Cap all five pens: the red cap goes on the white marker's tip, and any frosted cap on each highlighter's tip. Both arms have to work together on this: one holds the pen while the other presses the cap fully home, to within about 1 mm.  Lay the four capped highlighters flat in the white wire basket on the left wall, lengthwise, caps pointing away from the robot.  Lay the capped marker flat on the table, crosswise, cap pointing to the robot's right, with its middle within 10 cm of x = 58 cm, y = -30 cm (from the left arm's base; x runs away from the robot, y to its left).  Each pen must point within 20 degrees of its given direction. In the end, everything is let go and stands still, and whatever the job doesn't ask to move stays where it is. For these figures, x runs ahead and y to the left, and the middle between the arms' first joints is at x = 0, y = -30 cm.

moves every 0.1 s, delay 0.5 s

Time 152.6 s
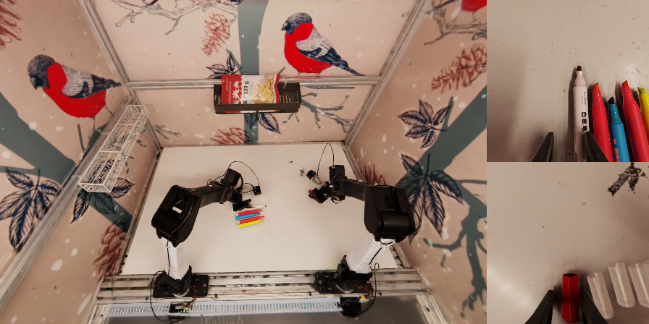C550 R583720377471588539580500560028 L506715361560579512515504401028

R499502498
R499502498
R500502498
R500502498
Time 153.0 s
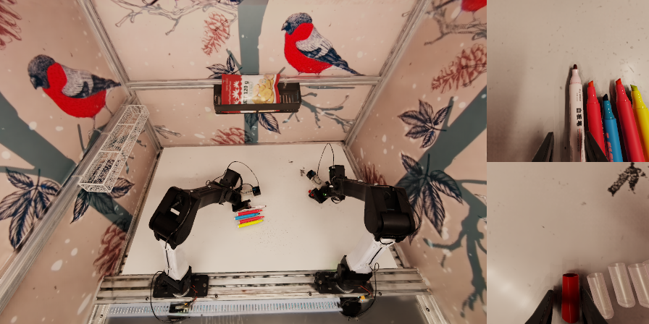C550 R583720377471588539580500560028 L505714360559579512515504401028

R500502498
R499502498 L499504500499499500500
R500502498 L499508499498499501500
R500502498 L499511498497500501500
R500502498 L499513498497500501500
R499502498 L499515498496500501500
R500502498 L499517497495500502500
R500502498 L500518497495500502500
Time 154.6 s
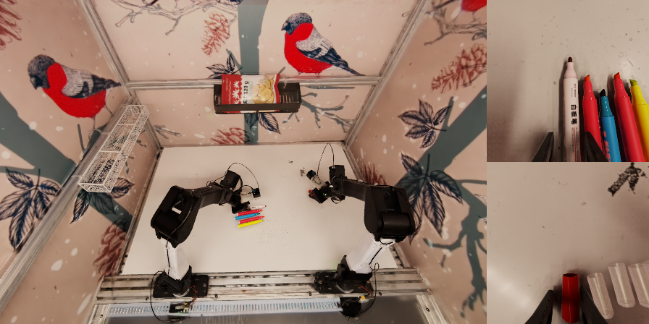C550 R583720377471588539580500560028 L504717358558581509514501401028

R500502498 L501509499
R499502498 L500509499
R499502498 L500508499
R499502498 L501504500
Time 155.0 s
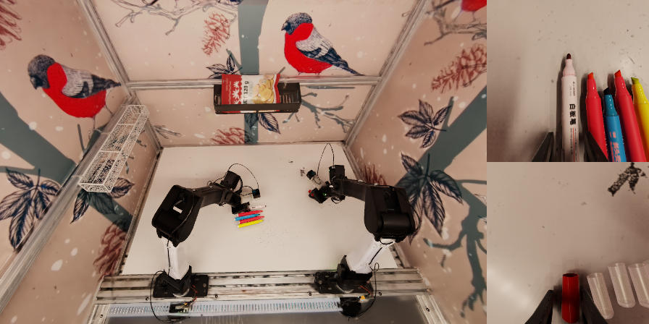C550 R583720377471588539580500560028 L504718358557581509514500401028

R500502498 L501502500
R500502498 L501502501
R500502498 L500502500
R500502498 L500502500
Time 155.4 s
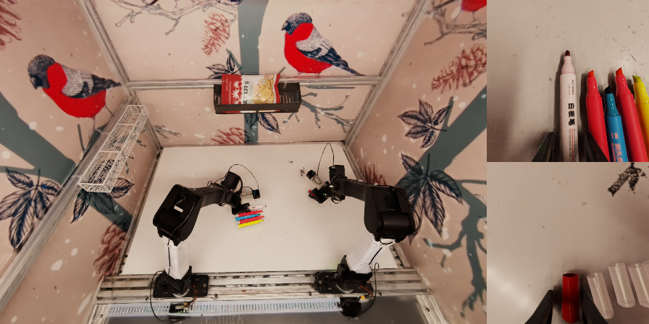C550 R583720377471588539580500560028 L504720358557582507514499401028

R500502498 L500502500
R500502498 L499502499
R499502498 L499502499
R499502498 L498502499
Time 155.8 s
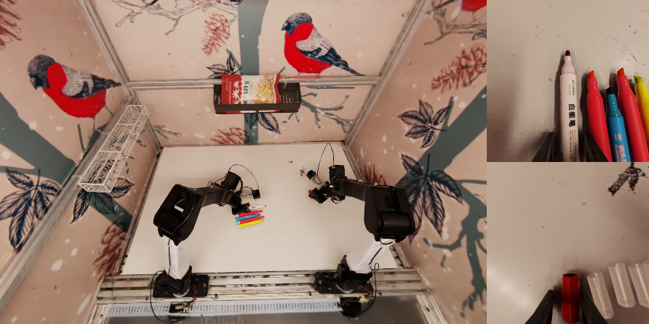C550 R583720377471588539580500560028 L504720358557582508514499401028

R500502498 L499502499
R500501498499501501480 L499501499499500501479
R500500499499500501480 L499500499499500501479
R500500499500500500490 L498500498499500501491
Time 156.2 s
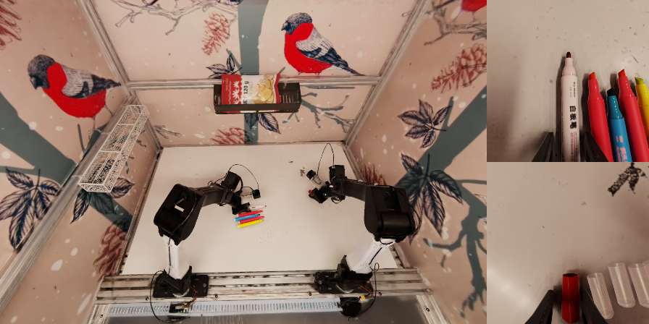C550 R583720377471588539580500560028 L504720358558581508514499401028

R500499499500500500492 L498499498500500501493
R500493501502501500492 L499493500501500500493
R500486503504501500492 L500486501503500499493
R501476505507501500490 L501476503505499497490
R501466507510501499490 L502467505508500496490
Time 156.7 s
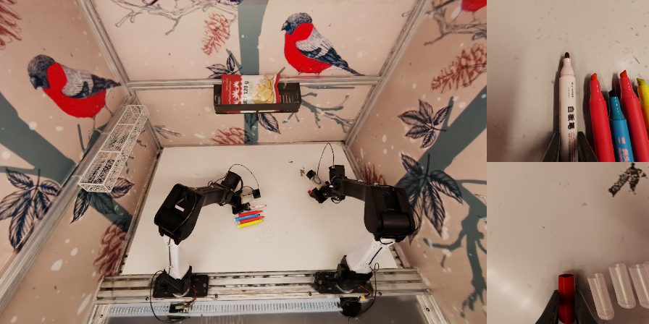C550 R583720377471588538580500560016 L505720358558581508514499401015

R496457506512498499490 L500461493507489497490
R491450506514495499490 L499458480506480497490
R481456502517486498490 L499460469504472497490
R473464498520479498490 L501461470504468497490
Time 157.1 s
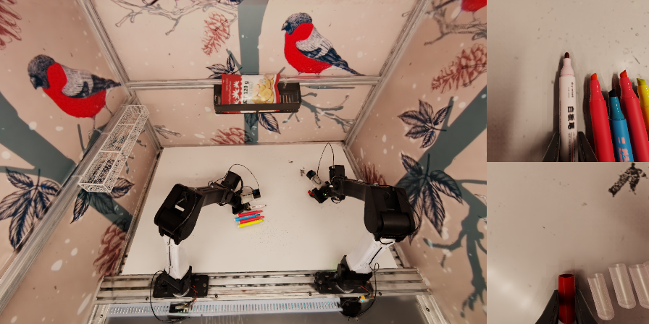C550 R583720377471588538580500560016 L505720358558581508514499401015

R466472495523473498490 L500463475504464497490
R462476495526471498490 L498464477503461497490
R460474499529469498490 L496467480503462496490
R459470503531469499490 L493471481502463496490
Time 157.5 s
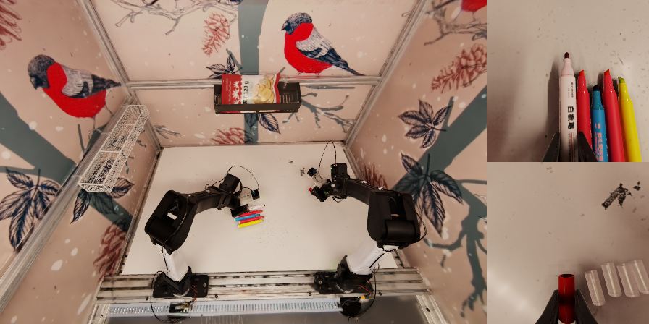C550 R582712377470585543577495563016 L503714350554583515527500404015

R460467504532469500490 L491478488501470497490
R460467504532469500490 L490483493502476498490
R459468502532468500490 L491487501503483498490
R458468500532468500490 L494487503504489497490
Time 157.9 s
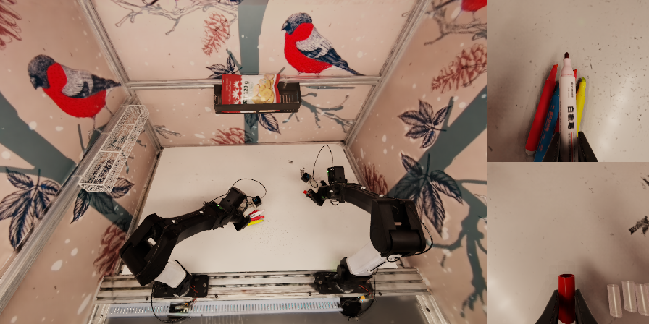C550 R572711371460581543558485580016 L504706338547583530554501416015

R458468499532468501490 L497486505504494496490
R458469497531468501490 L499486504505497496490
R459470497531468501490 L501486504505498496490
R458472495530468501490 L501485504505498496490
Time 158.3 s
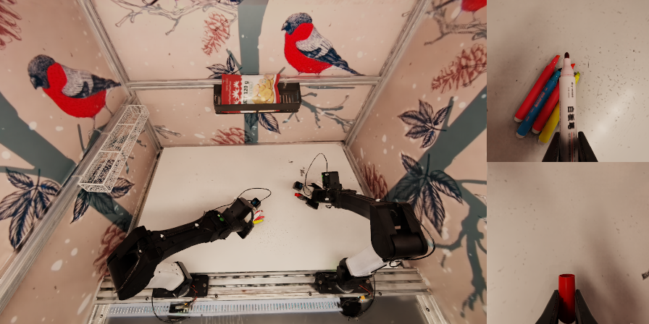C550 R561710368447573544531468590016 L503703333538584538572500430015

R459476493529469501490 L502487504505499497490
R459478492528469501490 L502492503503500498490
R460478493528469501490 L502497501
R460477494528468501490 L502499501
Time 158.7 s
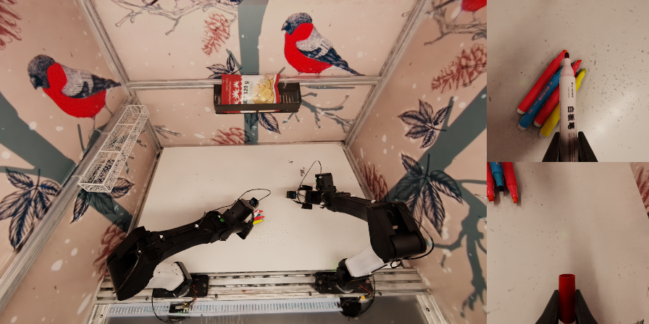C550 R550706366435564540502449586016 L501703333536585540575500433015

R461475495525472503490 L502499501
R463475494522475504490 L502499501
R468480490516481504490 L502499501
R471483489512485504490
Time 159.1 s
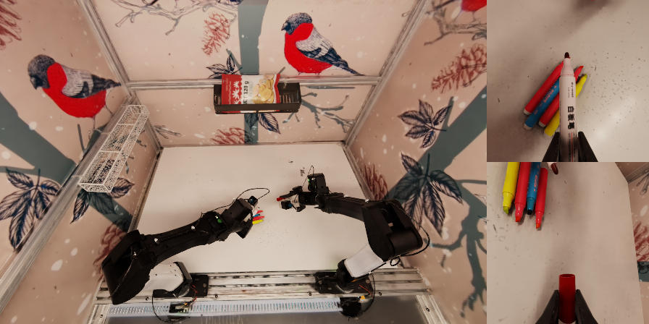C550 R538706361425559530476434571016 L501700334537582543576500434015

R480484494509491505490
R487482500507495505490
R492482505507498505490
R493482506506498505490
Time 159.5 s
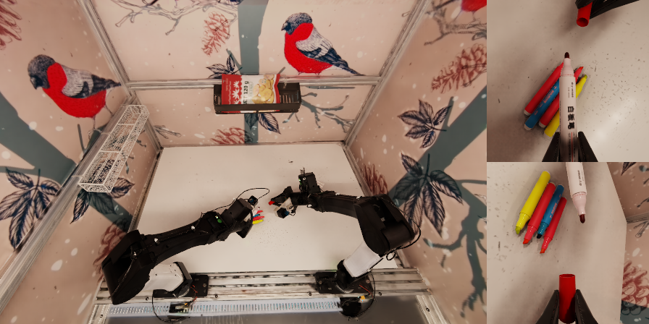C550 R528704358419556519460424552016 L502700334537582543576500435015

R493482506506498505490
R493482506506498505490
R494483506506499505490
R495485504505499504490
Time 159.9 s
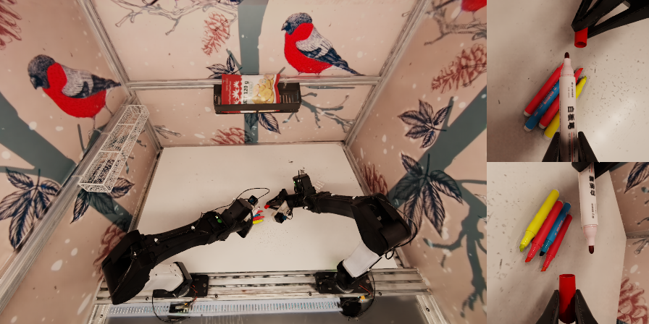C550 R525705355418556514456424547016 L502700334538582543576500435015

R497489502503499503490
R498492501
R499493501
R500495501
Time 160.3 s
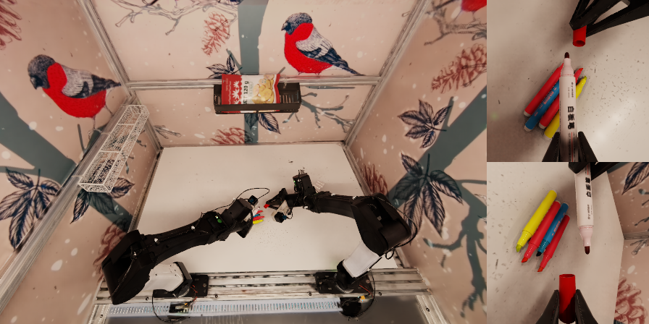C550 R524703355417554515458421545016 L502700334538582543576500435015

R500497500
hold
hold
hold
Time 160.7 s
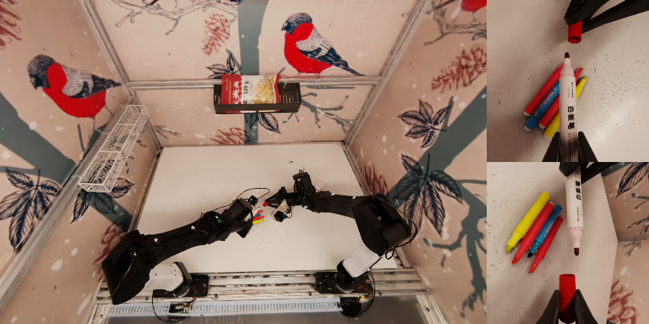C550 R523701356415551515459419543016 L502700334538582543575500434015

R498501500
R494501499
R491501499499499500490
R490501501
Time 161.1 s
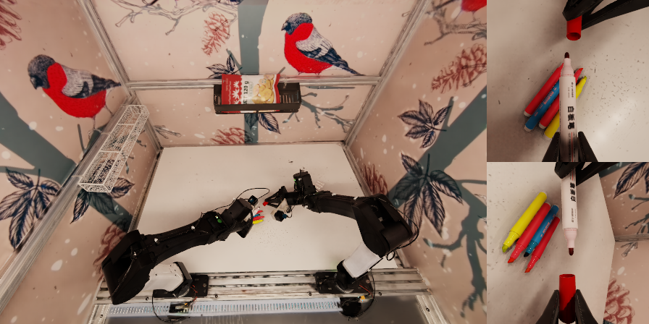C550 R523700356415551516459419542016 L502700334538582543575500434015

R494502503
R498505502
R501509501
R501509501
R501509501
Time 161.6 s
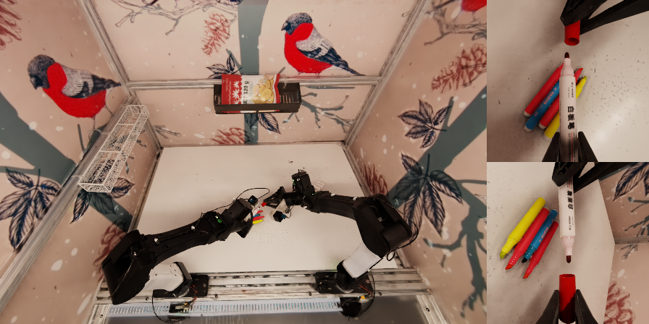C550 R520699355414550514459418541016 L502700334538582543575500434015

R501509501
R501509501
R501509501
R501506501
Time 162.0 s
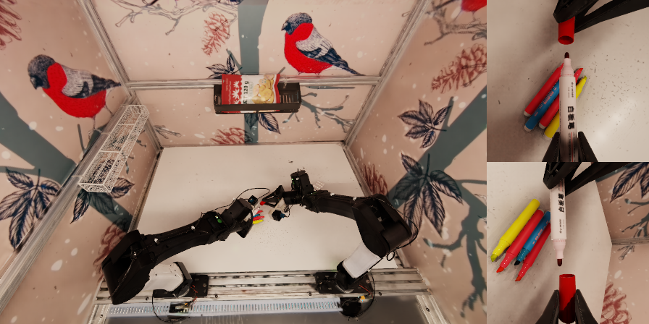C550 R520698356414549514460418541016 L502700334538582543575500434015

R501504501
hold
hold
hold
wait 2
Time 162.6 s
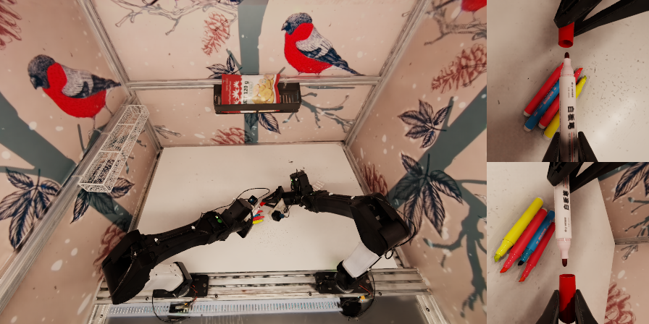C550 R520700356415550514459419542016 L502700334538582543575500434015

R498501496500498500490
R495501494
R492500491500496500490
R492500490500496500490
R491500489500496500490
R491500489500496500490
R492500490500496500490
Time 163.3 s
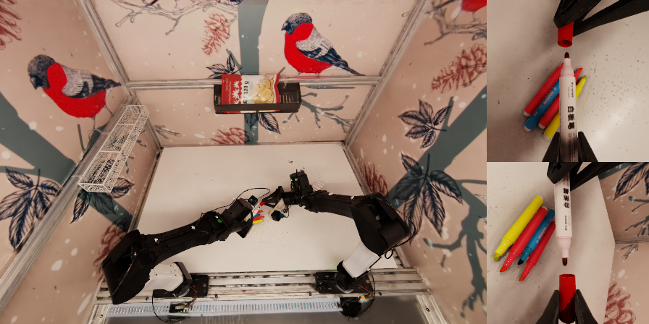C550 R519700355415551514459419542016 L502700334538582543575500434015

R493500491500496500490
R493500489 L502498501501500498490
R491500486 L504497502502500497490
R486497477499493503490 L513486509505500493490
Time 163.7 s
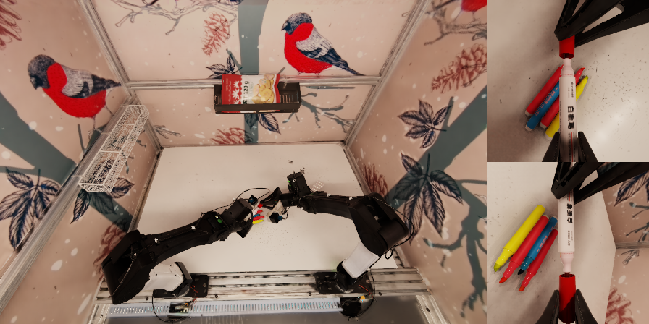C550 R516700353414551511457419540016 L501700334537582544576501435015

R486494473498489505490 L521476516509500488490
R483490464497484508490 L530462523514500482490
R480487454495480510490 L538450529518500477490
R478486448493478511490 L543441533520500474490
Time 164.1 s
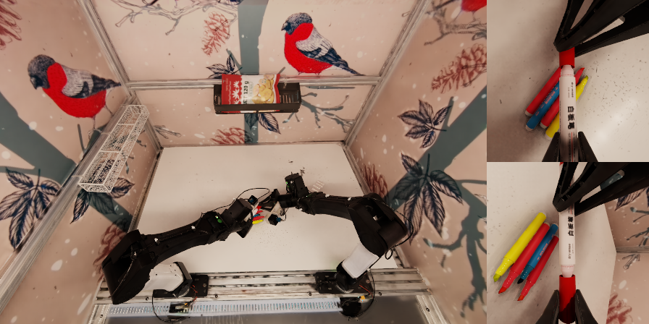C550 R514700350414551508456420541016 L501700334537582544576501435015

R478485442491475511490 L548432536523501471490
R478485442491475511490 L547433535522501471490
R478485442491475511490 L547433535522501471490
R478485442491476511490 L547433535522501471490
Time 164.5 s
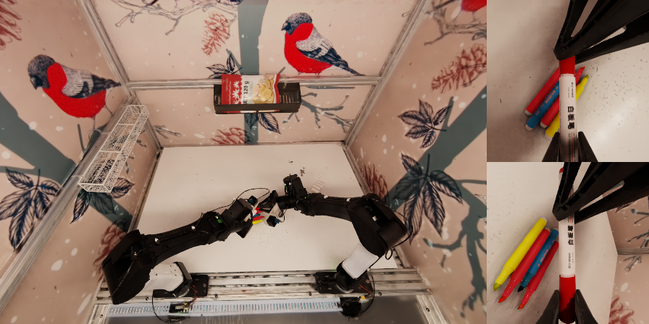C550 R513700349414551508456420540016 L501700334536582544576501435015

R478485442491476511490 L547433535522501471490
R478485442491475511490 L547433535522501471490
R478485442491475511490 L547433535522501471490
R478485442491476511490 L547433535522501471490
R478485442491476511490 L547433535522501471490
R485490460494483508490 L534455525515501480490
R491494477498490504490 L520477514509501488490
R497497487500495502490 L511488506504501494490
R502500497501500499490 L501499499500501499490
R503500497501499499514 L501499499
R503500497501499499514
R508499498501499499511 L499499497
R512497500 L496499496
R526494507501503500500 L486489492502505501490
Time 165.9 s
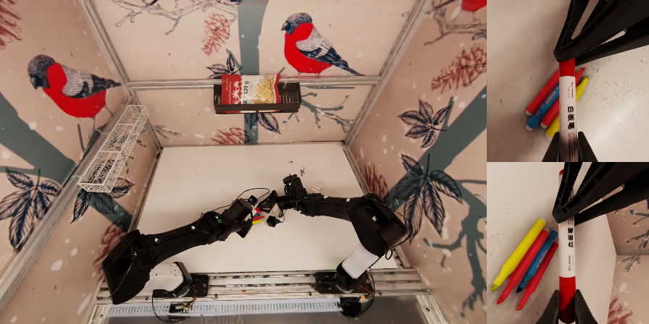C550 R513700349414550508457419540016 L501700334536582544576501435015

R537490514500506500500 L477477489503509501490
R546486517500509501500 L474477512504514502490
R547486513499509501500 L473488537504517503490
R548490510492512501500 L479501557503519505490
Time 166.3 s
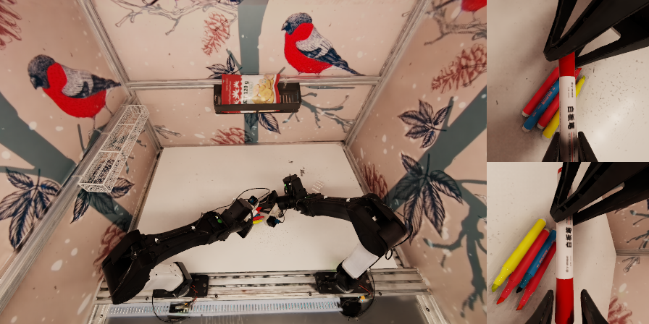C550 R513701349414551508456419540028 L502700334538582543575499434015

R550494507486516501500 L489501561504523504490
R552497507481519501500 L499496562506526501490
R552496507478522502500 L503493564508526499490
R552495508477523503500 L506496565508525499490
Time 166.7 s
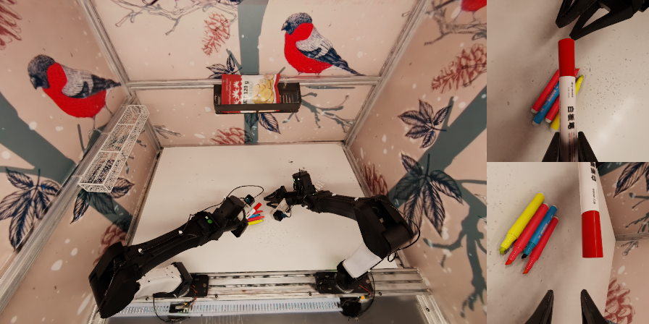C550 R526698358416551520461419544028 L495694337543580543570501428015

R551491511478524503500 L508500563507525500490
R552489514478525503500 L511504558506524500490
R552490513478525502500 L512507553504522500490
R553493512477526502500 L515511548503521500490
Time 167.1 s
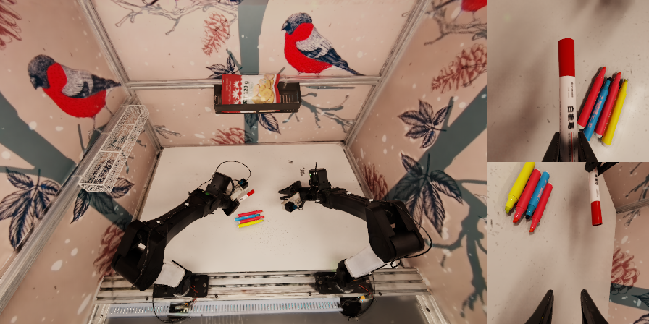C550 R543698364422555530472427562028 L490697360545582536557504418015

R553499510475526502500 L517513546502520500490
R553504510474526502500 L518516544501519501490
R553506509473527502500 L518518543500518501490
R548510507473527502500 L517519542500517501490
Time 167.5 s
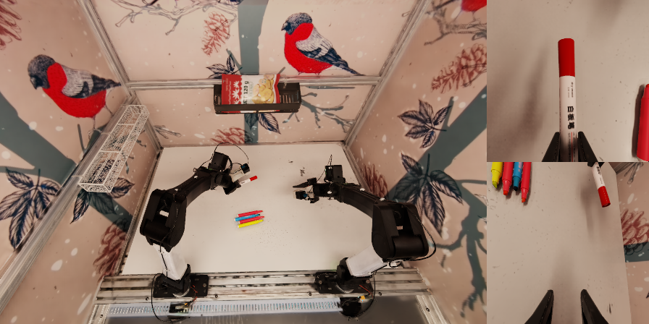C550 R560696371430560539493440579028 L493699383552579531538511408015

R543514505474527502500 L516520541499517501490
R532526502474527502500 L507522520495512501490
R523535500474528502500 L498524498491507502490
R513540498476526502500 L491525479487504503490
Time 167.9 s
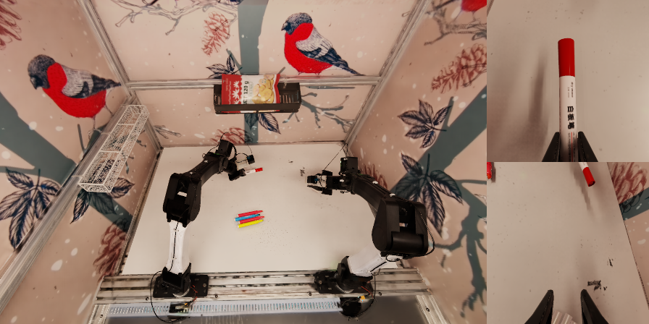C550 R577694379441567545517456588028 L501704402557578526521517404015

R507540499479525501500 L493519483489502501490
R504531500485519500500 L494518488491501500490
R501524499489514500500 L495519490492500500490
R502515496493509500500 L495517491492500500490
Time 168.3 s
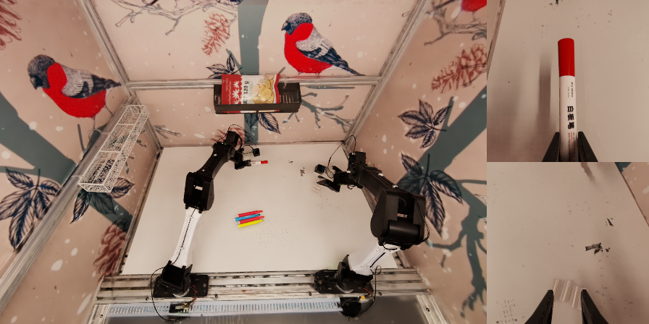C550 R588700382453577543541476588028 L506711416559578521508521403015

R502509495495506500500 L495516492493500500490
R501506493497503500500 L495516492493500500490
R500506493497501501500 L495514492493500500490
R499506492 L495509493494500500490
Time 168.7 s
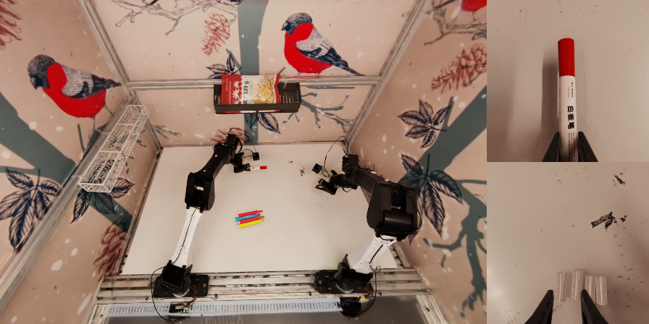C550 R589710383461584538558490581028 L505715413558580516506516401015

R499505492 L495506493495500500490
R499505493 L495504494495500499490
R499503494 L495502495496500499490
R500501496 L496502495496500499490
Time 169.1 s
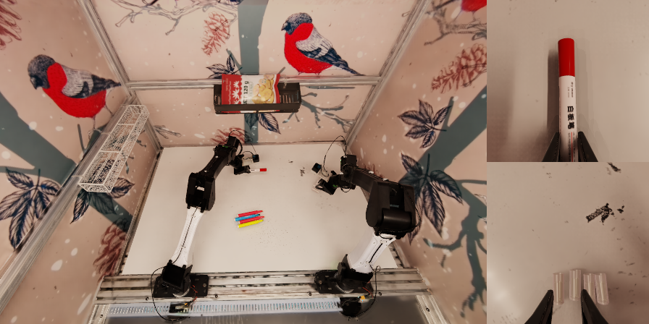C550 R590711384463585539562491578028 L505718412557581514506513401015

R499501497 L496502495496500499490
R499500498 L496502495496500499490
R499500498 L497502496497500500490
L499502498
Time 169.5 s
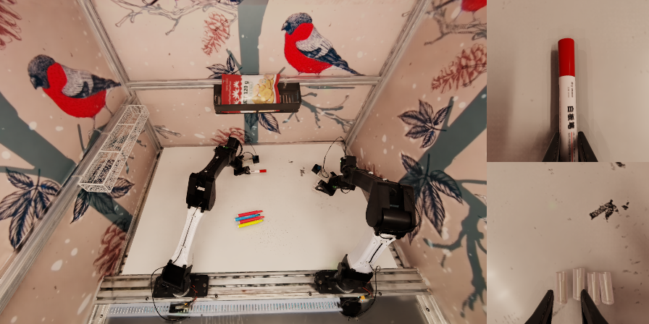C550 R590712383463585538562493578028 L505719412557581513506513401015

hold
hold
hold
hold
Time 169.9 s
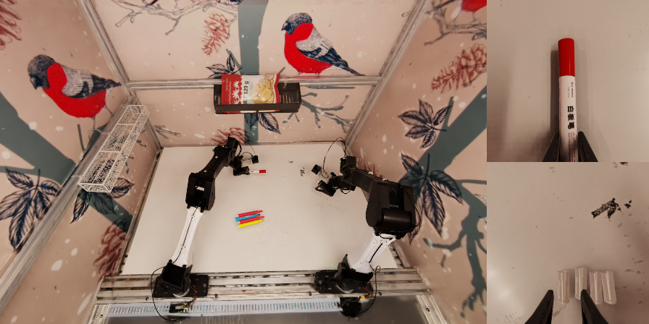C550 R590712382463585537562494578028 L504719411557581511506510401015

hold
R498503499499499500500 L501500500500500500517
R497508499498499500500 L500499500500500500517
R496512498497499501500 L500497501501500500513
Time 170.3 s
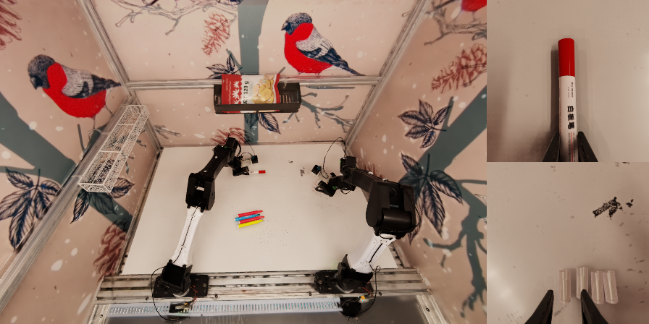C550 R590713382463585536562494578028 L504720411557581511506509401015

R495515497496499501500 L501494501
R495515497496499501500 L501488502503500499500
R496513498496499500500 L501481503504499499500
R497511499497499500500 L501472504506499498500
R498510499 L501461506508499497500
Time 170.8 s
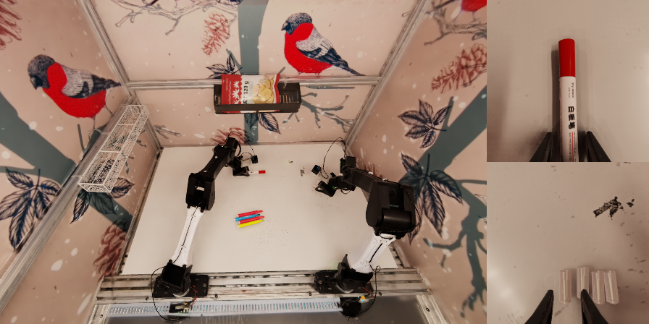C550 R590714382462586535562495578028 L504720411557581511506509401031

R498509499498499500500 L501447508510499497500
R498508499 L502435509513499496500
R498508499498499500500 L502440484510498496500
R498508500 L500449459507497496500
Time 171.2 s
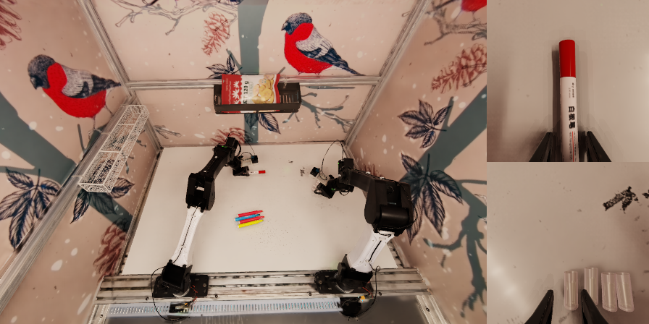C550 R589717380462587531562499579028 L504720411557581510506509401031

R498506500 L498459440505495497500
R498504501 L504462442507495496500
R499503501 L507466446508494495500
R498503501 L505471446507493496500
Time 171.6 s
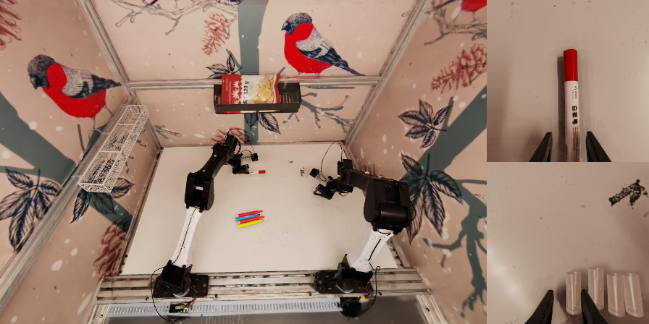C550 R589719380461587530562500579028 L504712411559580514506513401031

R498503501 L502475445506492497500
R499502501 L500476444506492497500
R499502501 L500477443505491497500
R500502501 L499479442505491497500
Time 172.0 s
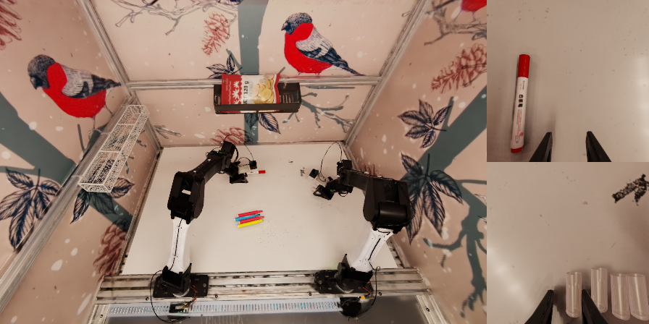C550 R589720380461587529562501579028 L502705385559580511508508401031

R500502501 L499484442504490497500
L498488441503490498500
L500506456501489498500
R501502500 L502522471501489498500
